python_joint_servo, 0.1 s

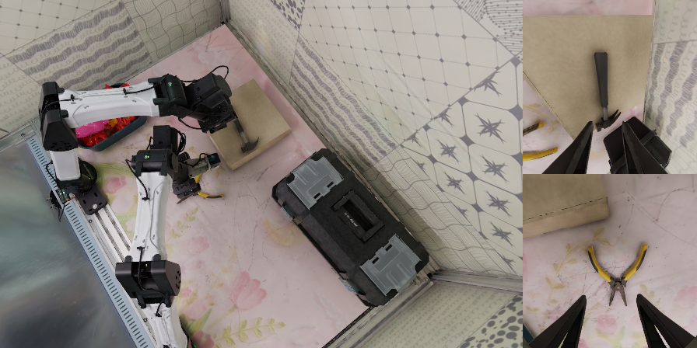R joints 56 138 132 -78 10 70, 296 86 89, 18 -1 -98, -25 -97 -4, 69. L joints -19 118 103 -47 -4 -95, 487 155 136, 46 -10 -88, 86 -19 47, 40. Camera 329 -209 938, 16 21 -96, 80 -60 1
right.servo_j([0.977, 2.413, 2.311, -1.369, 0.176, 1.222])
right.gripper.move(0.069)
left.servo_j([-0.329, 2.053, 1.802, -0.826, -0.071, -1.651])
left.gripper.move(0.040)

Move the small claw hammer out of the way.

right.servo_j([0.976, 2.416, 2.314, -1.415, 0.179, 1.233])
right.gripper.move(0.068)
left.servo_j([-0.332, 2.061, 1.814, -0.865, -0.069, -1.658])
